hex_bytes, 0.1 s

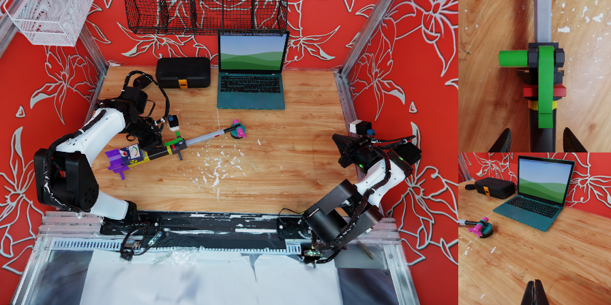R 349 668 397, -48 29 83, 87 0 50, 0. L -246 767 435, 29 95 12, 35 1 -94, 49. Camera 869, 1 89 46, 100 -1 0

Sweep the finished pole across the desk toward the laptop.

800800800800800800FFF7A57FA75B8008008007E4
